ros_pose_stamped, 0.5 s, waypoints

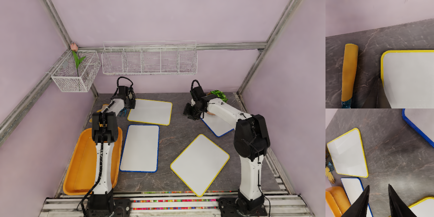R 468 -97 95, 30 33 -89, -27 -87 -41, 37. L 637 286 14, 59 -8 -80, -18 -98 -3, 0. Camera -45 56 793, 63 -1 -77, -1 -100 0
right_pose: {position: {x: 0.4685, y: -0.0969, z: 0.0952}, orientation: {x: -0.959, y: 0.166, z: -0.125, w: 0.195}}
right_gripper: {position: 0.0367}
left_pose: {position: {x: 0.6375, y: 0.2857, z: 0.0139}, orientation: {x: 0.945, y: -0.089, z: 0.316, w: 0.013}}
left_gripper: {position: 0.0000}

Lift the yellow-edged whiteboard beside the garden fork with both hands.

right_gripper: {position: 0.0360}
left_pose: {position: {x: 0.6288, y: 0.2316, z: 0.0150}, orientation: {x: 0.945, y: -0.111, z: 0.307, w: 0.037}}
